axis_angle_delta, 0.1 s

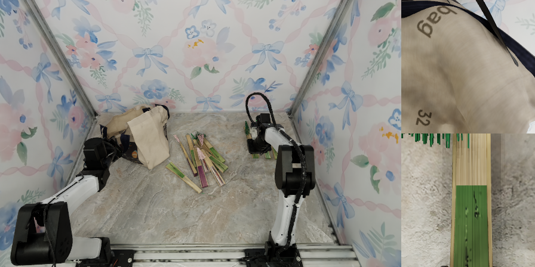R 459 -308 34, 28 4 -96, 9 -100 -1, 30. L 426 330 178, 94 10 -33, 25 47 85, 7. Camera -120 -40 889, 63 0 -78, -1 -100 0

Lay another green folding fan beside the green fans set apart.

right position: 0.4 -1.9 1.1; rotation: -0.07 -0.54 -0.84 6.3; gripper: 0.0
left rotation: -0.07 -1.00 -0.04 0.1; gripper: 0.0
